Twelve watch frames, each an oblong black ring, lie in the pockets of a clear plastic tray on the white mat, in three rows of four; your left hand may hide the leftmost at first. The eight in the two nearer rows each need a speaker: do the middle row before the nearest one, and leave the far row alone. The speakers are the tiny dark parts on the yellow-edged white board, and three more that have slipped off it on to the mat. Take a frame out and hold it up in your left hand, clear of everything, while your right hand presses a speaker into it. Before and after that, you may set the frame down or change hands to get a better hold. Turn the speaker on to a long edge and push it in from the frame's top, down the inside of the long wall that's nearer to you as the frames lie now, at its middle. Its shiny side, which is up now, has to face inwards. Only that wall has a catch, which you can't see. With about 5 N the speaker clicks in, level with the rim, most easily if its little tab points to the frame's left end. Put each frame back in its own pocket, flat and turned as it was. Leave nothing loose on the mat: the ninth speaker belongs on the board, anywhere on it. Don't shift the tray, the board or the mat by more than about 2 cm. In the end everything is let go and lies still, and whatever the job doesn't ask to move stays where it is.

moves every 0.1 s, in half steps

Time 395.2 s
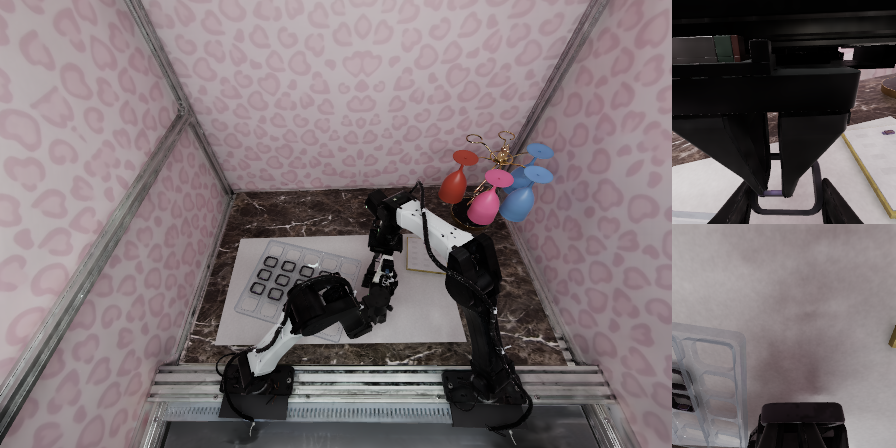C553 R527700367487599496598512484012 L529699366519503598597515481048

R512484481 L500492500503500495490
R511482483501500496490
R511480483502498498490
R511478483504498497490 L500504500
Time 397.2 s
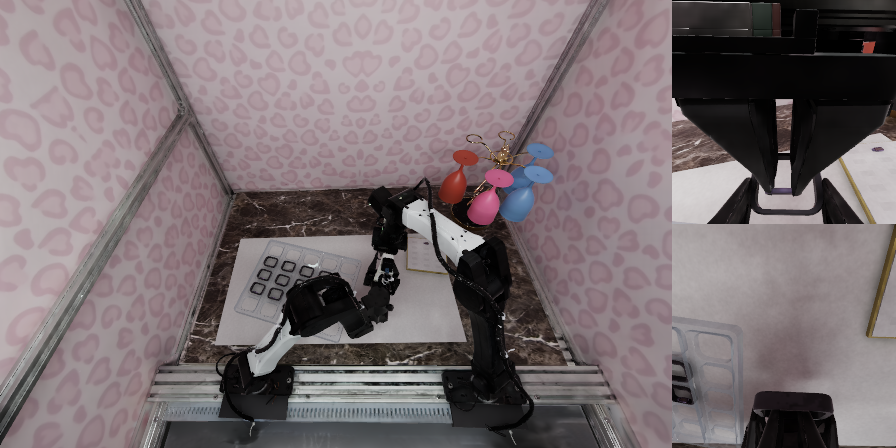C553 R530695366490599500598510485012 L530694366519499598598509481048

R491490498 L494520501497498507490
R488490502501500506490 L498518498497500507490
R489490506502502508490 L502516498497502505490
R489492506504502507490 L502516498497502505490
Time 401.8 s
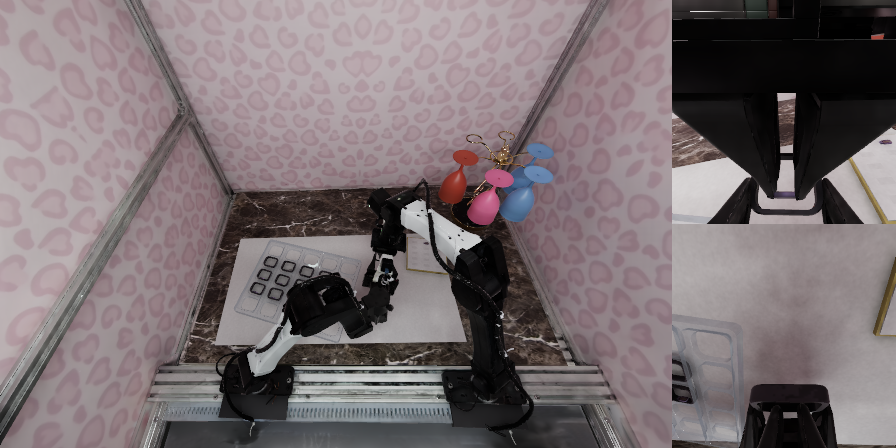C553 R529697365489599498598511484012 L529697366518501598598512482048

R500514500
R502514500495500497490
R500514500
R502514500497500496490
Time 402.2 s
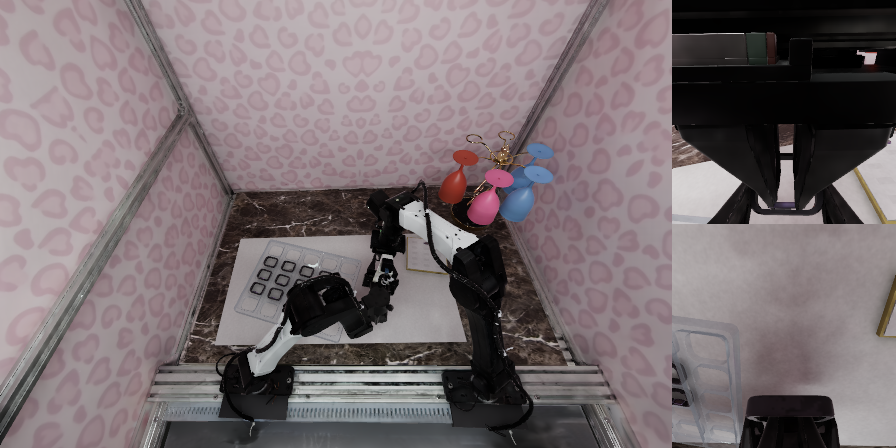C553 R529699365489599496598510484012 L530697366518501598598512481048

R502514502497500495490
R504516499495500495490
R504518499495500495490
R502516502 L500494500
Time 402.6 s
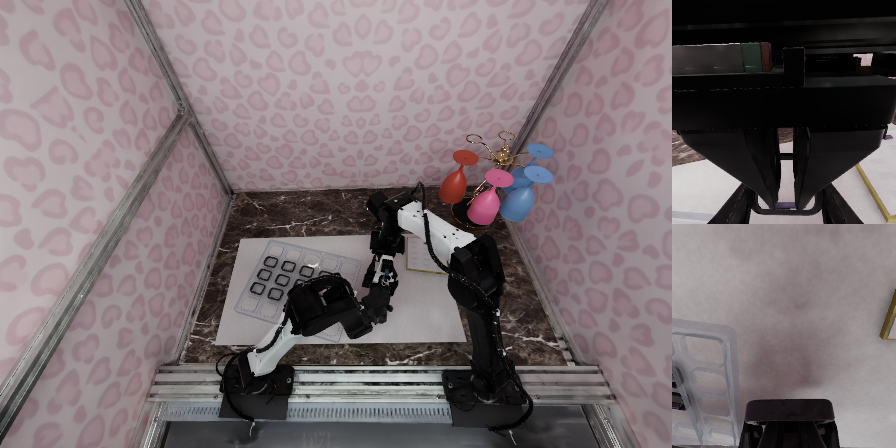C553 R529700365490599495598509484012 L529698366518502598597513481048

R504512507 L502490500
R503514514502500498490 L502488500
R502514518504500499490 L500488502
R501512516 L500488502
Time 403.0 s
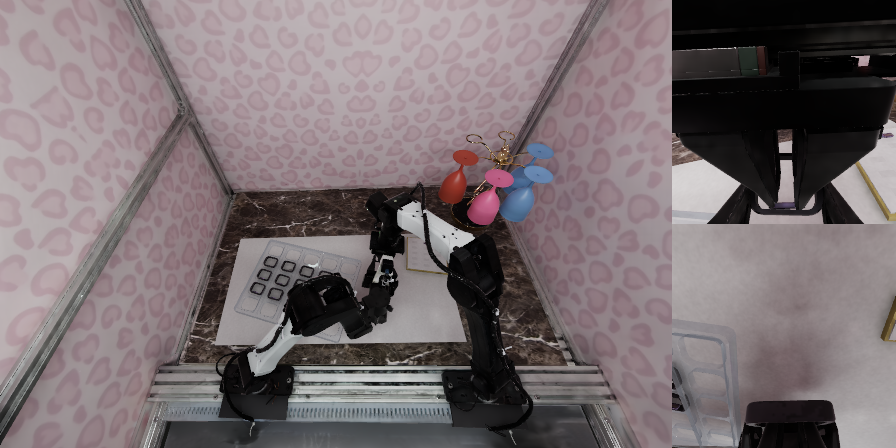C553 R529701365490599495598509485012 L529698366518503598597514481048

R501514516 L500488502
R500518518 L502488500
R500518518 L500488502
R501518516 L502488502
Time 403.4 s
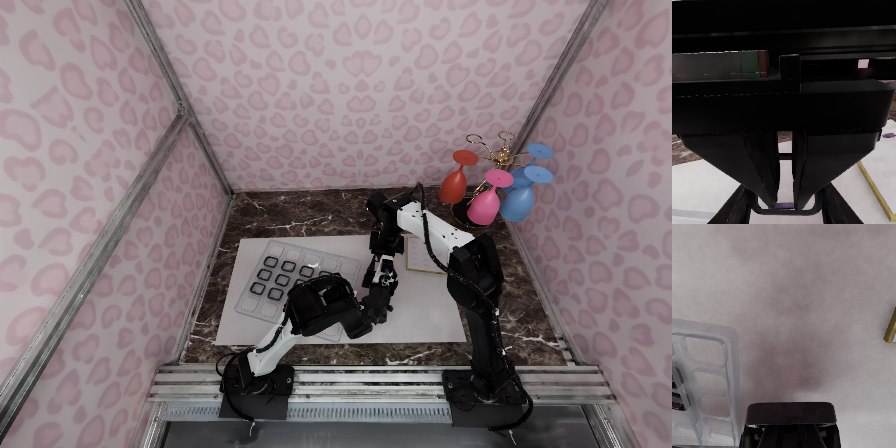C553 R528701365489599495598510485012 L529698366518503598597514482048

R501516516 L502488502
R503516514 L504488499
R503516514 L502488500
R503516514 L502488502
R503516514 L502488500
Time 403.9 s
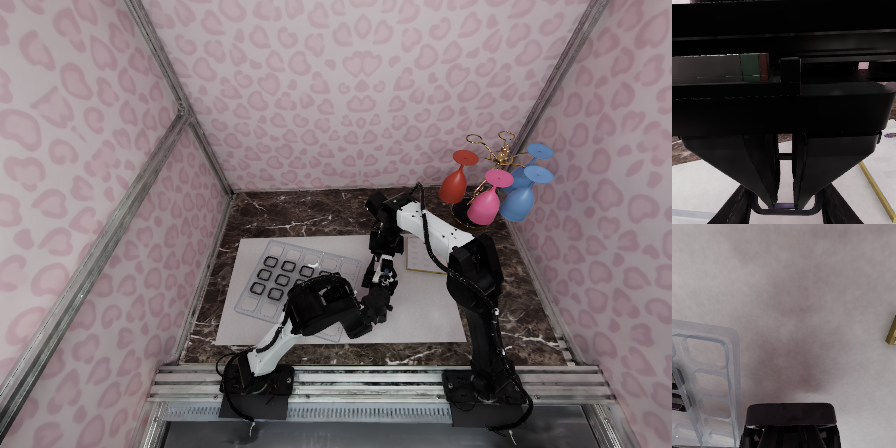C553 R528702366489599495598511485012 L529699366517503598597514482048

R502514512 L504488499
R504508509 L504488499
R506504507 L504486499503502495490
R506504507 L504486499503502495490
R506504507 L504486499503502495490
R506504507 L504486499503502493490
R506504507 L504486499503502493490
R506504507 L504486499503502495490
R506504507 L504486499503502495490
R506504507 L504488499503502495490
R506504507 L504488499503502495490
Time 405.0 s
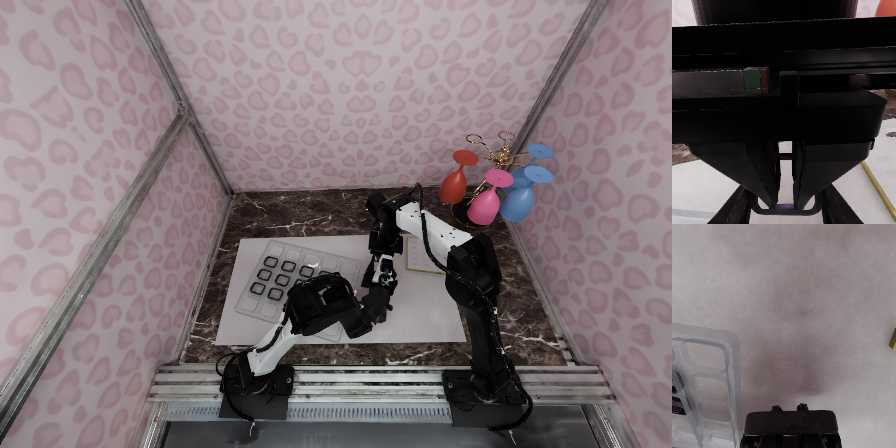C553 R528702366489599495598511485012 L529699367517503598597514483048

R506504507 L504488499
R506506507 L504490499
R506506507 L504490499
R506508507 L504492497
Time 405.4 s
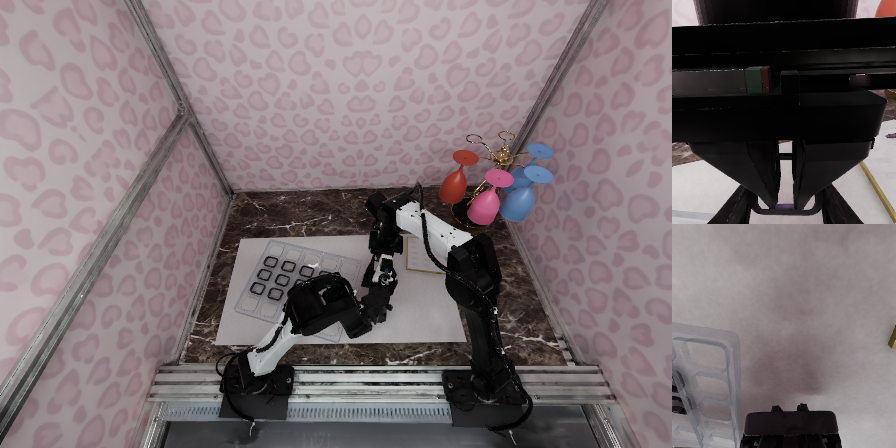C553 R528702366489599495598510485012 L529698367518503598597514482048

R506508507 L504492497
R506508507 L504492497
R506508507 L504492499
R506508507 L504492499
R506508507 L502492500
R504508507 L502492500
R504508507 L502492500
R504508507 L502494500
R504508507 L502494500
R504508507 L502494500
R504508507 L502494500
R504508507 L502494500
R504498497502500498514 L502494500
R504488489499500496510 L502494500
R504488491499500496507 L502494500
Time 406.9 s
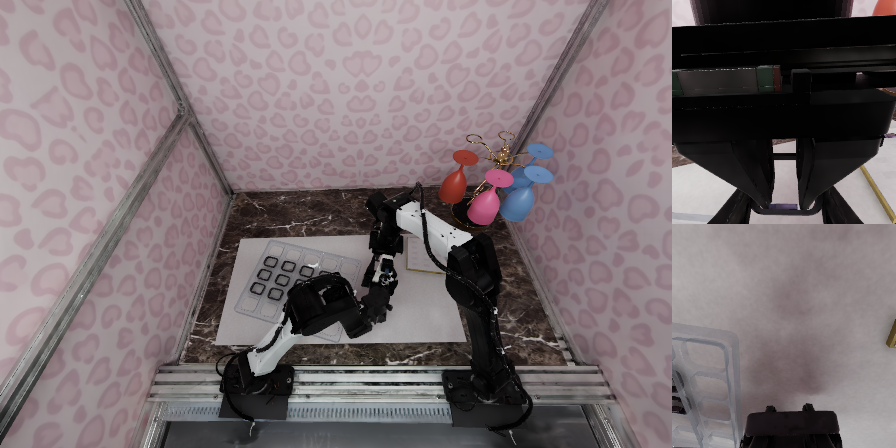C553 R528702366489599495598510485020 L529698367518502598597514482048

R504490491 L500494500
R502492491
R502494491
R502494491
R502484489502500498500
R501474487504500499500
R502456489509500502500
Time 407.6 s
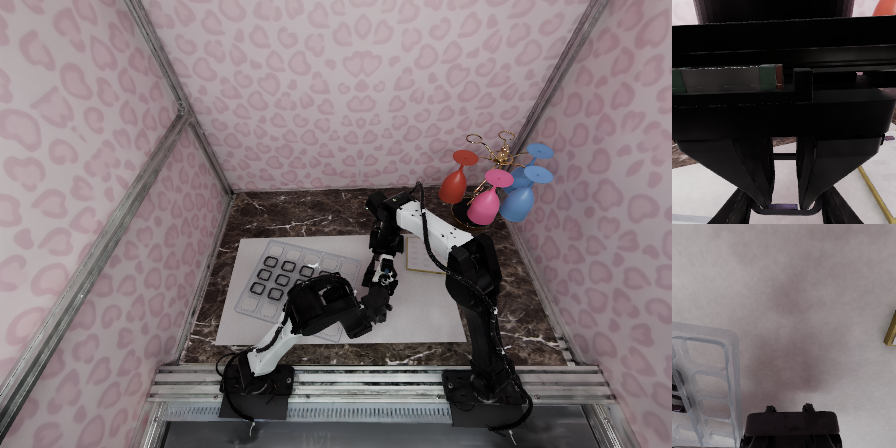C553 R528701366489599495598510485020 L529697366519502598597513481048

R502436489513500505500
R502442489511500506500
R500454490509500504500 L496514499497498505490
R498470488 L496530499494498511490
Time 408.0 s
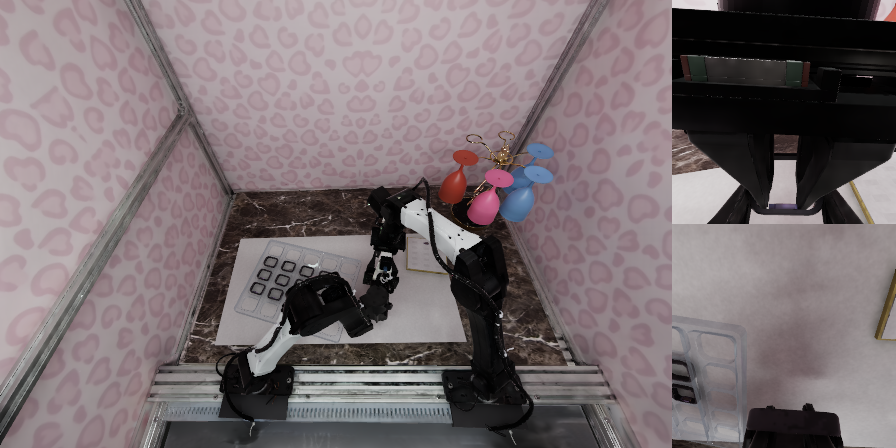C553 R529696366488599499598512485020 L530693367518497598598507482048

R498480488 L496538499493498514490
R499480488 L496538499493498516490
R500480490 L496536499493498516490
R500480492 L494536501493498514490
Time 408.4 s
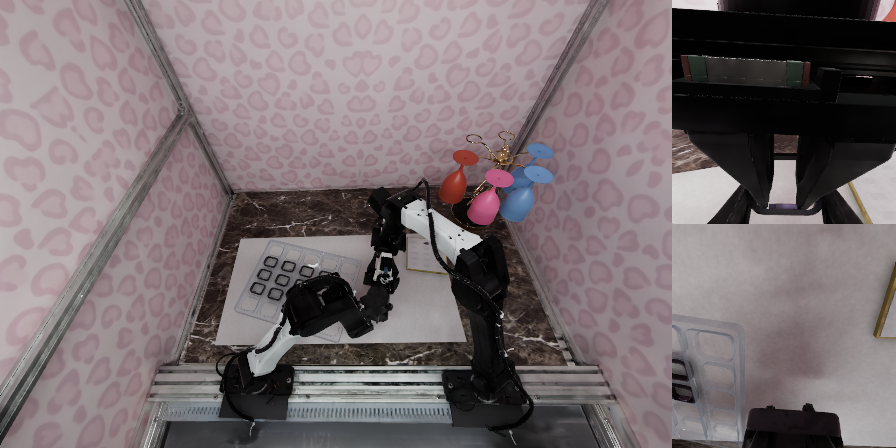C553 R529696366488599499598512485020 L530693366519497598598507482048

R499480496 L493534504493498514490
R499480496 L493534504493498514490
R498480498 L493534504493498516490
R497482496 L493532504493498516490
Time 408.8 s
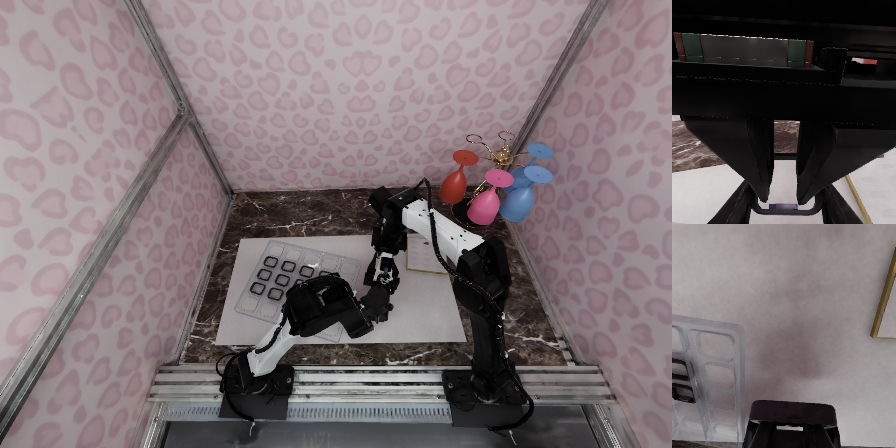C553 R529695366488599501598512485020 L530693366519498598598507481048

R497488495 L493530504495498513490
R497492495 L493524504496498511490
R497498495 L492520502497498507490
R497498495 L494516501497500507490
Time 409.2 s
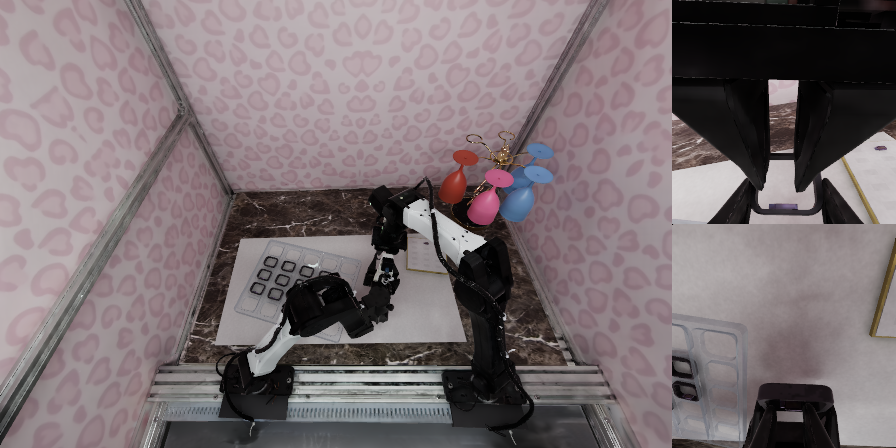C553 R529694366487599501598513485020 L530695366519500598598510481048

R499498494 L496514501
R499500496 L496514499
L496510501
L498506500
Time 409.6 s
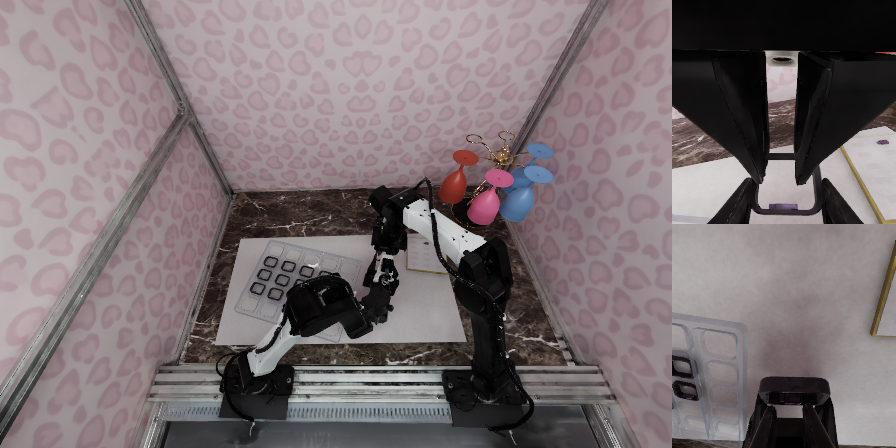C553 R529694366488599501598513485020 L530696366519501598597512481048

hold
hold
hold
R508486507498500500509 L500504500
R515476511498500500509 L500510500
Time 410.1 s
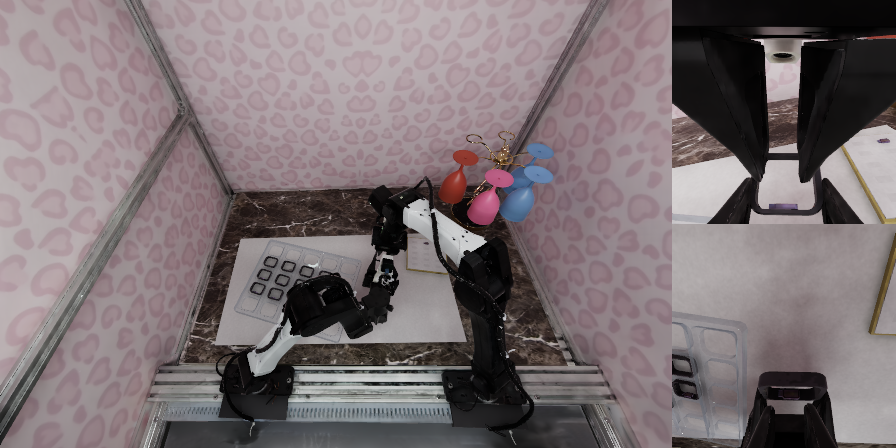C553 R529692366487599501598513485024 L530697366519502598597512481048

R544480505500500500507 L500520500
R570502493 L500522500
R594518482 L500520500
R596518480 L502514502503500493490
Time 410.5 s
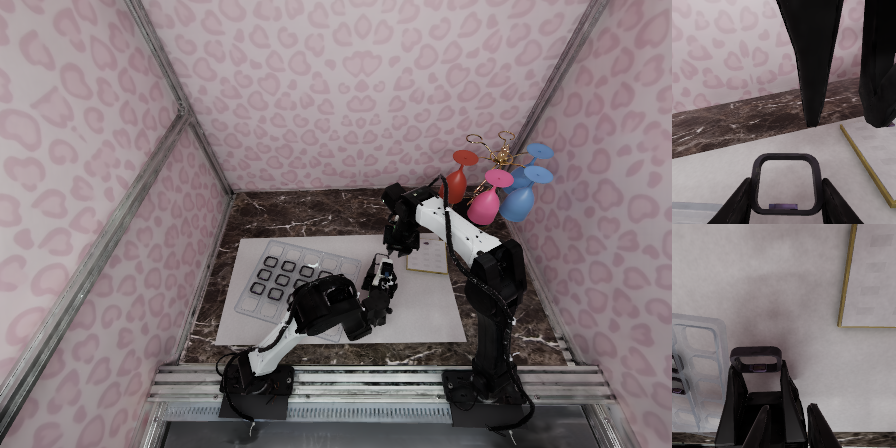C553 R540691364489599499598511483026 L529703366519504598597515481048

R560512492502494502500 L502502502504500491490
R554514495513488501500 L502494491494500491490
R560520496522484499500 L502488481483500489490
R552520493520486498500 L503486483484500491490
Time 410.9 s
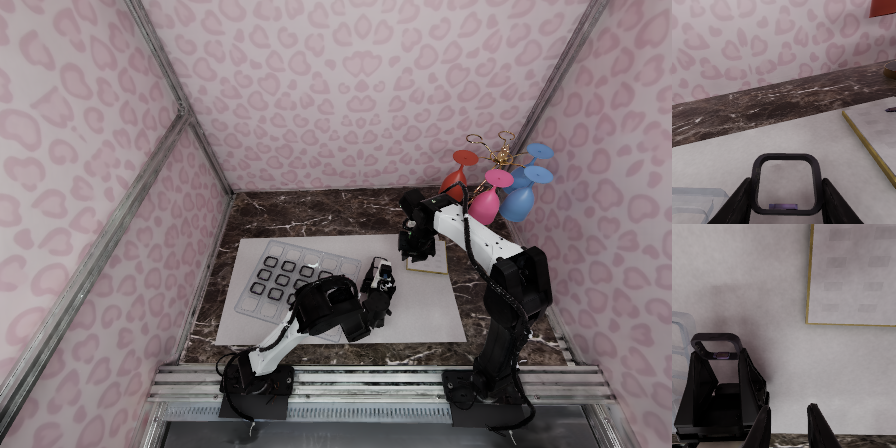C553 R550693359488599501598512486026 L528707365519509598597515480048

R556512505532486495500 L501482467475500489490
R557512517542482495500 L501488449465500489490
R567522506547478490500 L496500431456500493490
R570516514551478489500 L493506426450500494490
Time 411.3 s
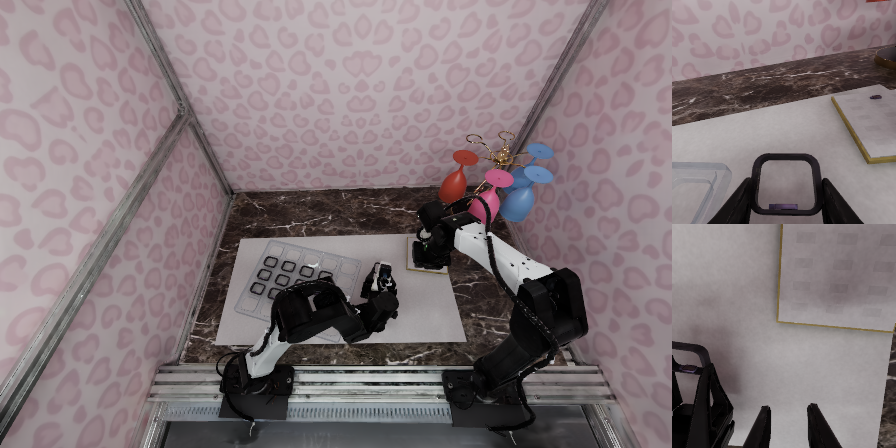C553 R559695355489598516599512494026 L529705358521524595597508477048

R558510525555476489500 L487524427451498498490
R547506529554478487500 L480538433455498501490
R533506532543482489500 L481534449465496501490
R525502533539484490500 L486530462480496500507
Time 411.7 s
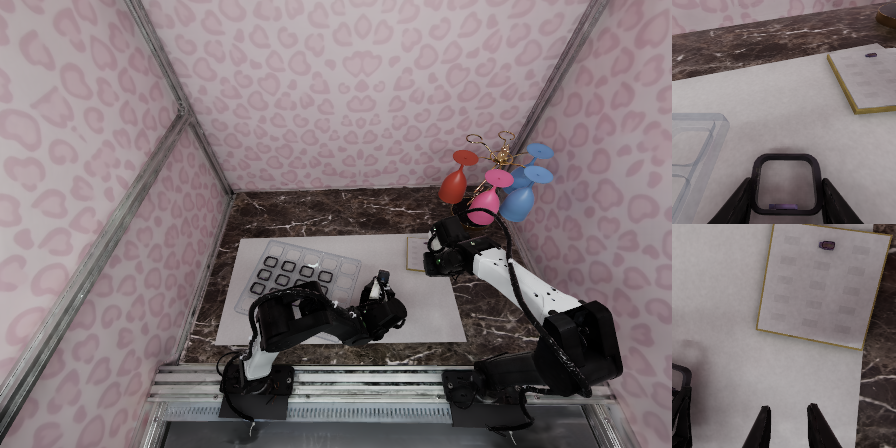C553 R565696354489593535599509506026 L526711349520543588597505475048

R523502532535486491500 L493518475491496496500
R523504524531488491500 L500508482498496492500
R521502522529490492500 L499510484501496494500
R517500523525492493500 L499510488
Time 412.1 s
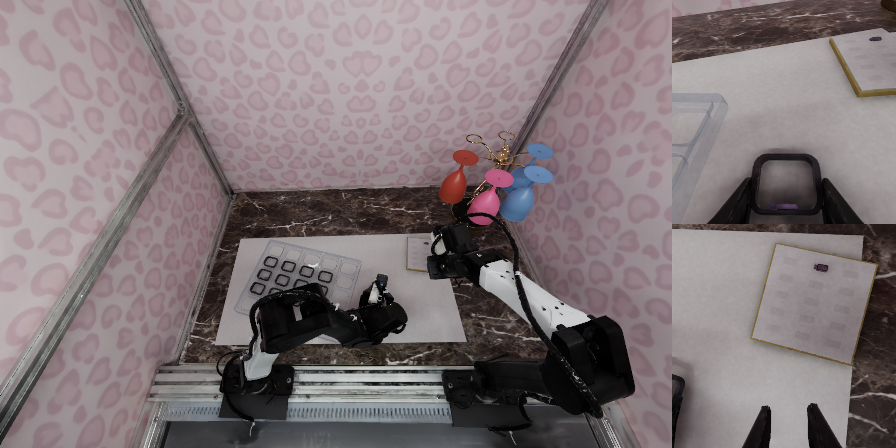C553 R567696355489589545599506513026 L526714346520546586597504476048

R515502521523494491500 L498512492
R514504519523494491500 L501508496503496495500
R516504519525494493500 L502506498503496495500
R516502517525494493500 L504504497503498493500
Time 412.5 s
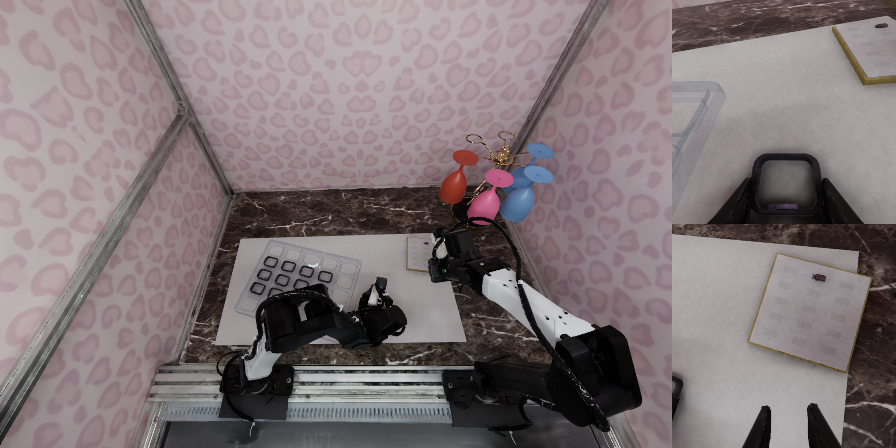C553 R568696355488585551599503516026 L525717346519547586597504476048

R514500519519496494500 L504500499505498493500
R511498522515498495500 L502498498503498495500
R510500520511500496500 L502496498
R510504516507500496500 L500496498
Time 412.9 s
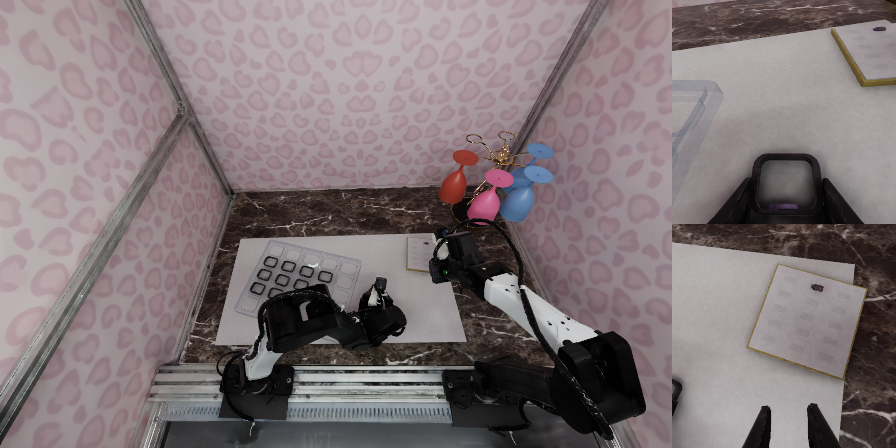C553 R569696356488582555598502518026 L526718346520546586597503476048

R511506512507500494500 L500496498
R508506511505500495500 L500496498
R506504507 L500496498
R503502505 L500496498
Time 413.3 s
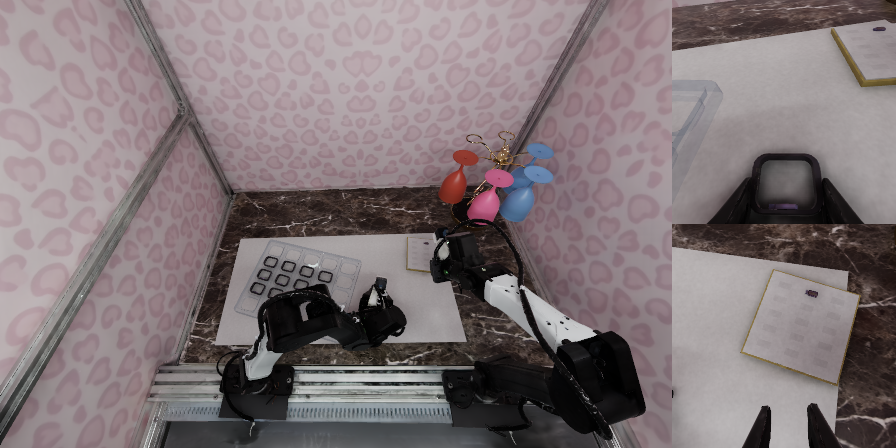C553 R570696358490581558598499518026 L526718346520546586597502476048

R502504502
R500506500
R500506498 L496498501
R500506498
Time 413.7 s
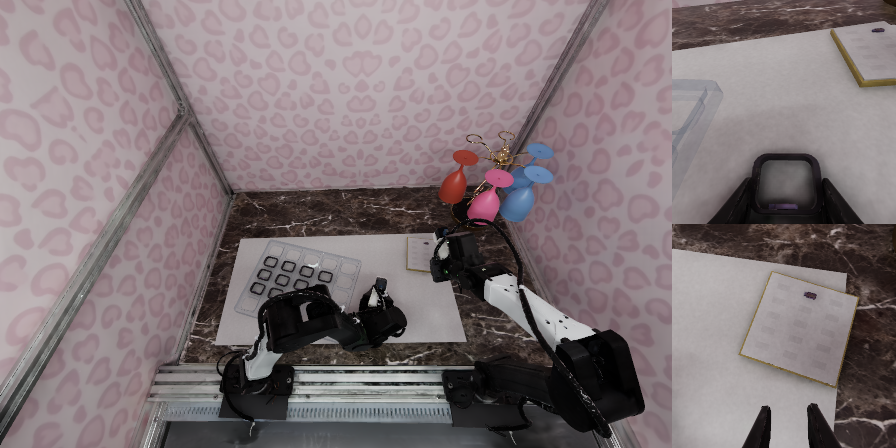C553 R570696358490581558598499518026 L526717345520545587597502476048

R500502498
hold
hold
hold
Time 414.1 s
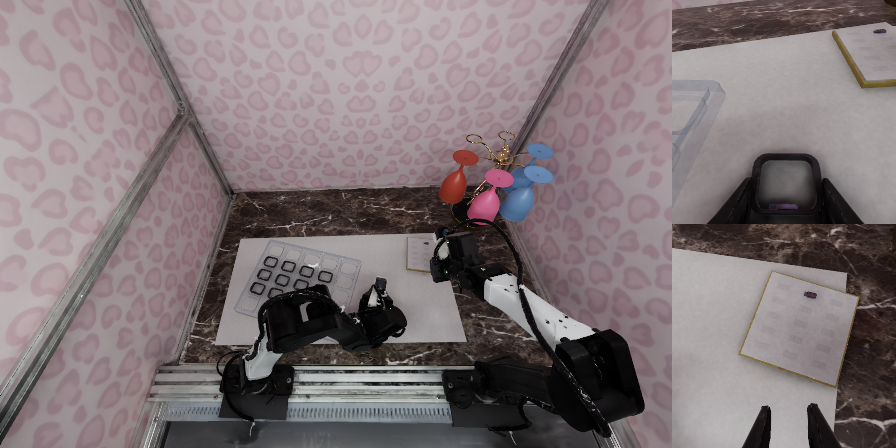C553 R570696358490581558598499518026 L526717345520545587597502477048

L500500500500500500514
L502500500500500500510
L502500500500500500505
hold
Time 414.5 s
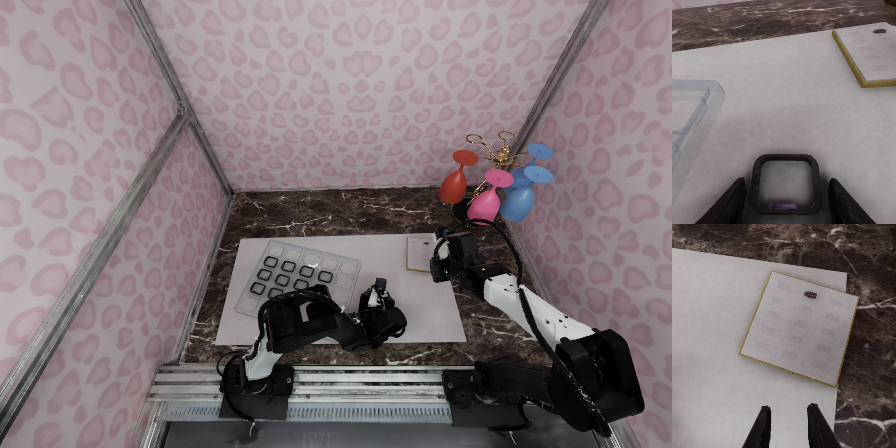C553 R570696358490581558598499518026 L526717345520545587597502477058

hold
hold
hold
L500490502500500500510
L500480502500500500510
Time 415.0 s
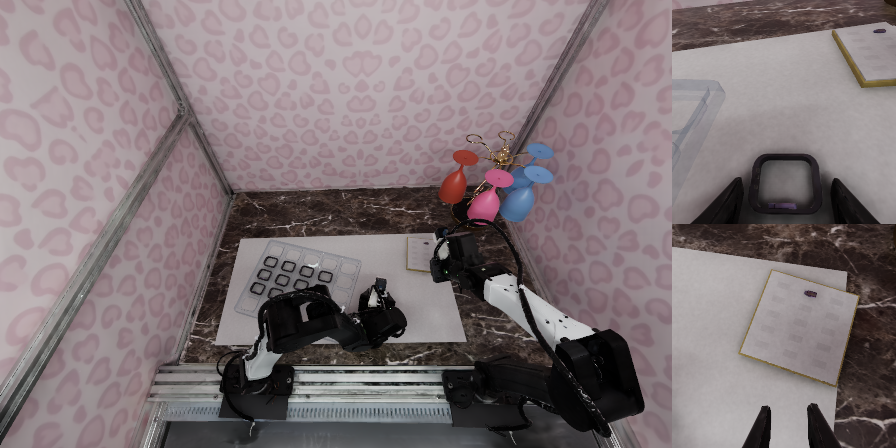C553 R570696358490581558598499518026 L526717345520545587597503477064

L502476502497510505514
L504472501496520509509
L506468501490534512505
L508468498487546517500
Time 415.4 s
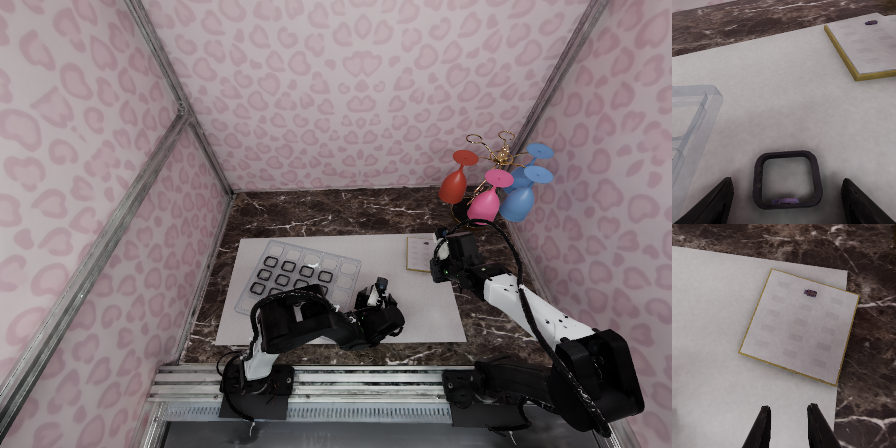C553 R570696358490581558598499518026 L525716345524549584595507469075

L510470500486552519500
L516474497486558521500
L517480492485560524500
L516482490485562526500
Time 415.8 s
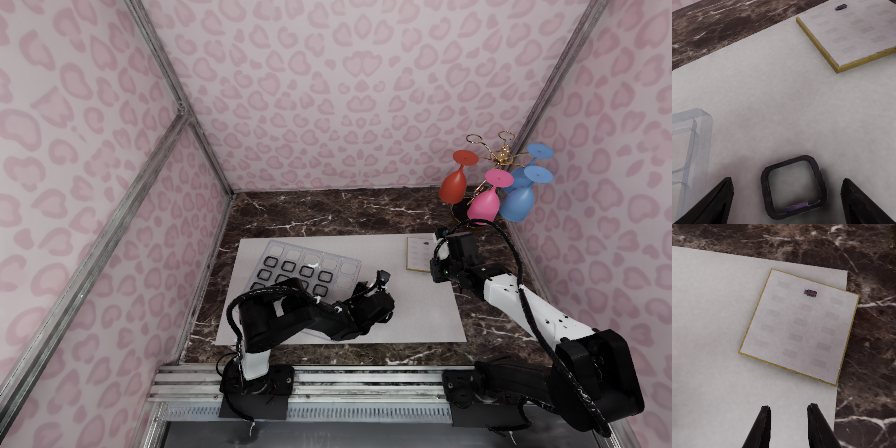C553 R570696358490581558598499518026 L525713346536558574585513449075

L514484489483564526500
L514482491483564524500
L519478492484564522500
L523474495484564520500
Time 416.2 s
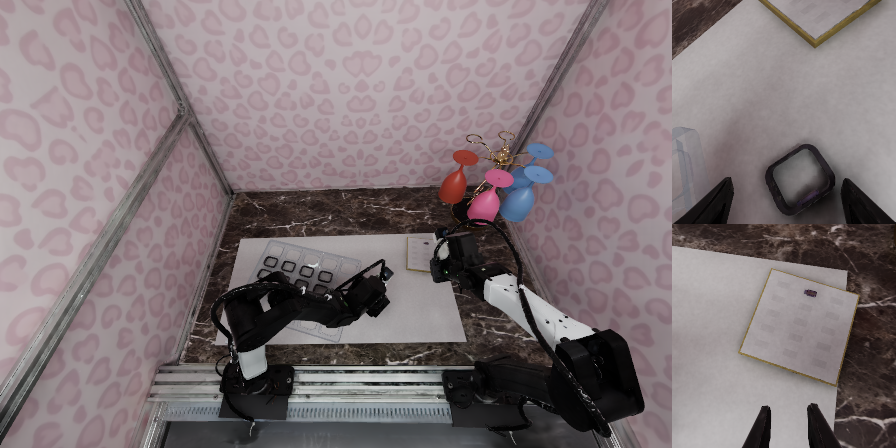C553 R570696358490581558598499518026 L524714347543570557567518428075

L525472495485566517500
L522472495485566517500
L519474492485564517500
L516478490483564518500
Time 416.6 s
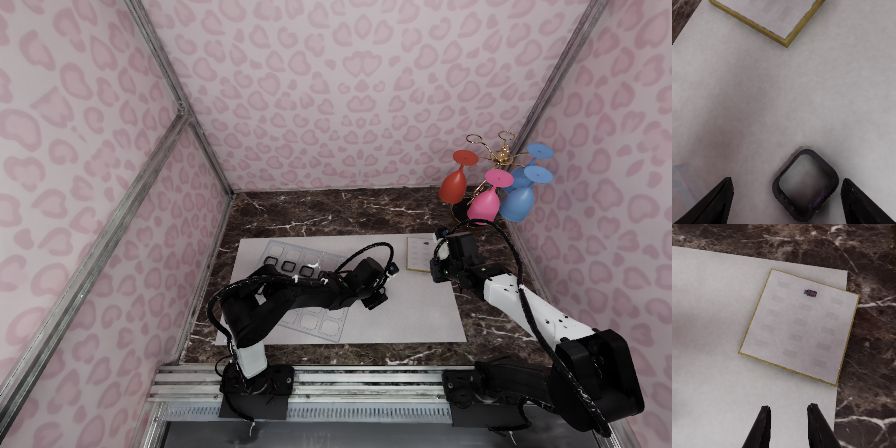C553 R570696358490581558598499518026 L526712349547578541545518412075

L514484487481564518500
L509496484480564521500
L501508477478564523500
L498510472479564525500
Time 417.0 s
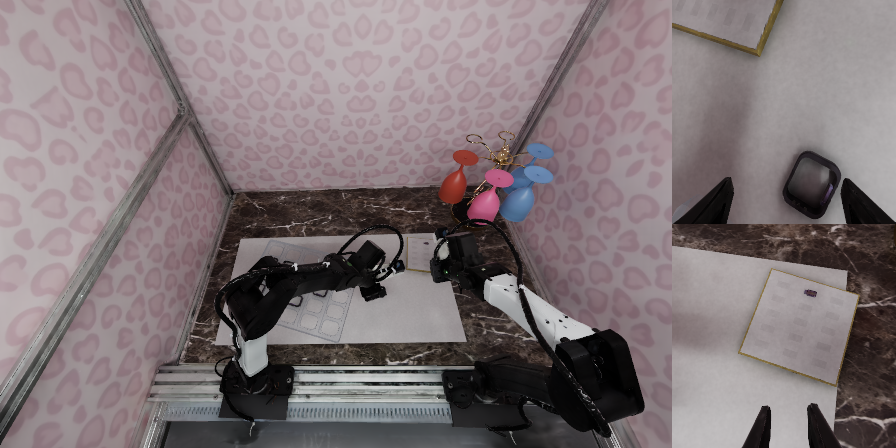C553 R570696358490581558598499518026 L527711351546586523519515403075

L498508470478564523500
L496504472478564521500
L494500473477558519500
L492500473479552517500
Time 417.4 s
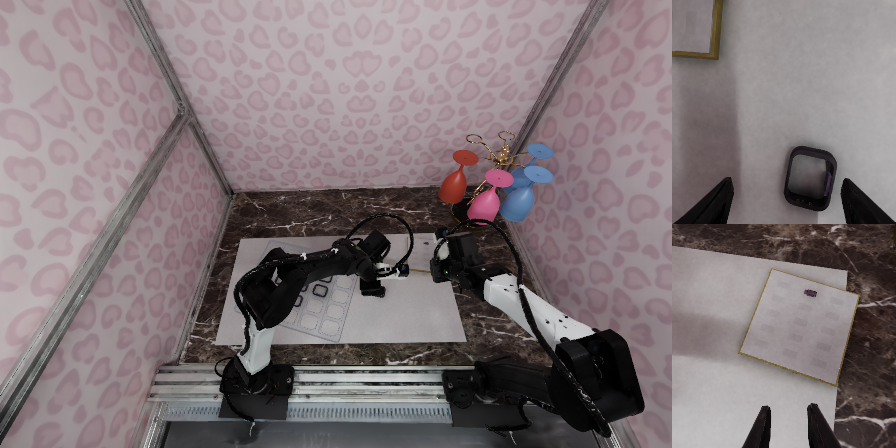C553 R570696358490581558598499518026 L528712351538592505492509401075

L491506469480538512500
L490512470481526508500
L490514473482516504500
L496510480485510499500
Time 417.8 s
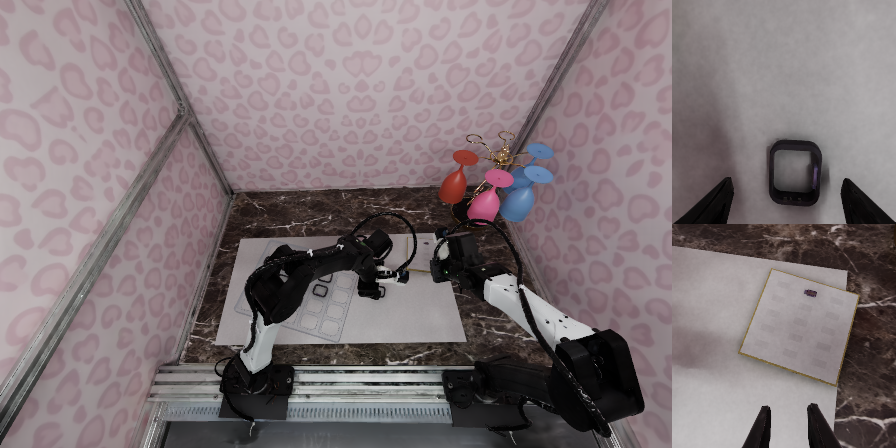C553 R570696358490581558598499518026 L526716348531595496480502402075

L503504487487508497500
L506502491489506494500
L506504491489504496500
L504502491489504494500
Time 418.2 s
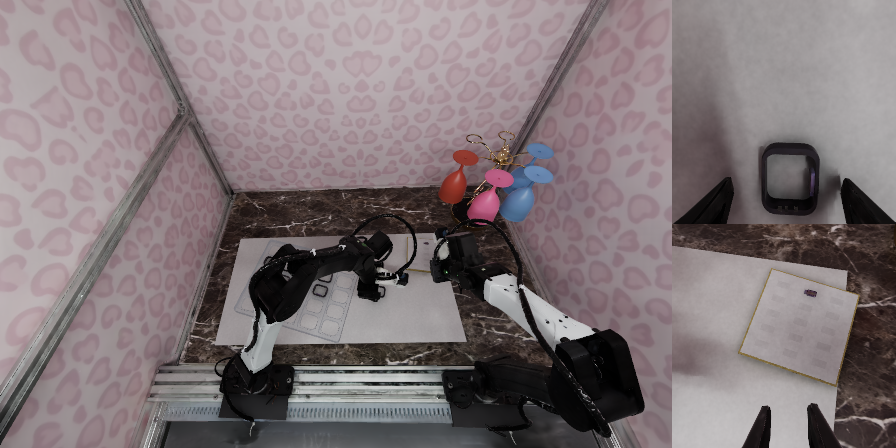C553 R570696358490581558598499518026 L525718347529595494479500402075

L507498492491504494500
L507492492492504493500
L509490494492504491500
L509490494492504491500
L507490494492504491500
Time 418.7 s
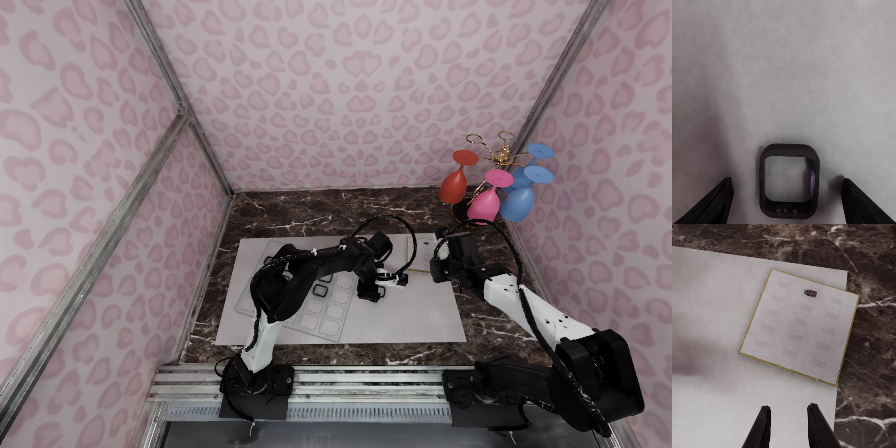C553 R570696358490581558598499518026 L525719347529595493479500402075

L507490492492504491500
L507490494492502493500
L505492495495502495500
L505494497
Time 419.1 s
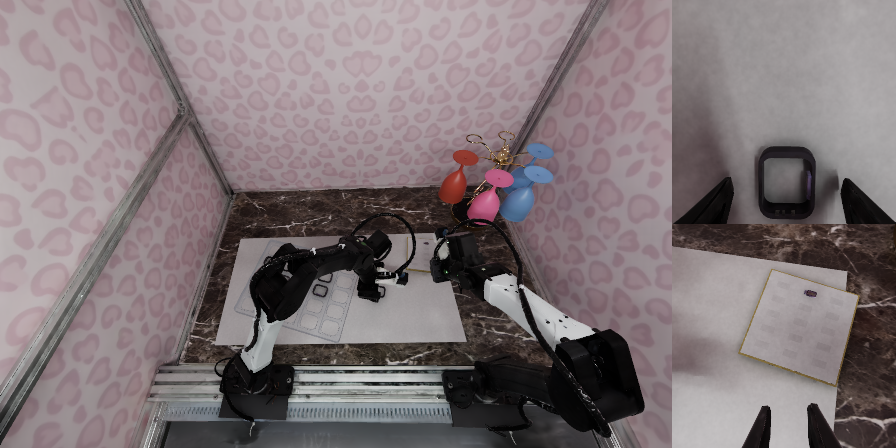C553 R570696358490581558598499518026 L526718347532594490478498402075

hold
hold
hold
hold
hold
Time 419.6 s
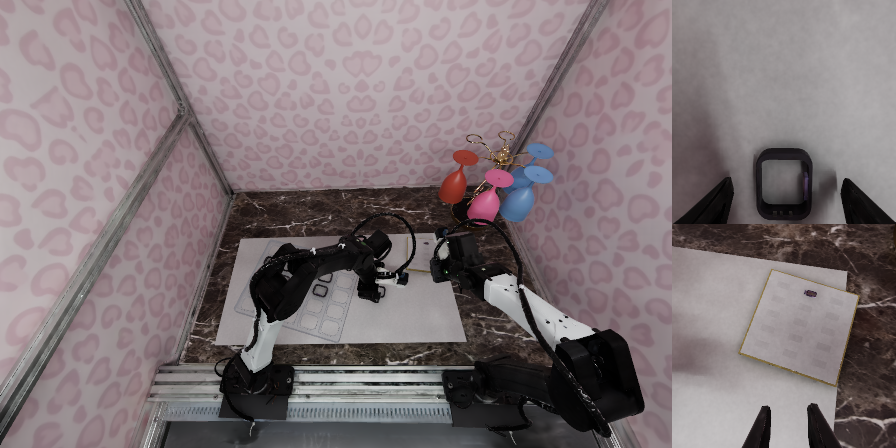C553 R570696358490581558598499518026 L526717346533594490478497403075

L498500502500500502460
L498500502500500502460
L498500500500500502460
L498504500500500502462
